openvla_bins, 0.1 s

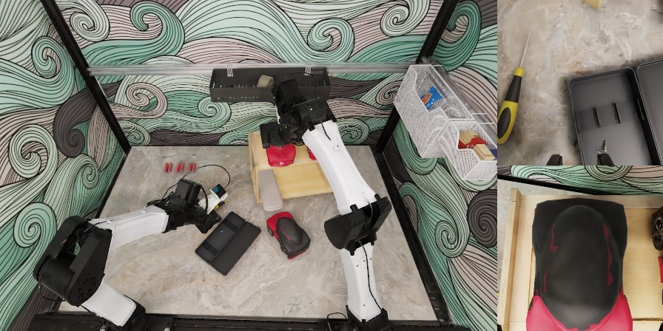R 102 -85 799, -6 8 99, 99 -14 7, 94. L -110 174 897, 49 21 84, 66 54 -52, 24. Camera 859, -4 -66 -75

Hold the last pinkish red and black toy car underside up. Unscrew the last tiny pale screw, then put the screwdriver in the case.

129 134 119 130 127 128 255 125 126 129 130 131 127 96
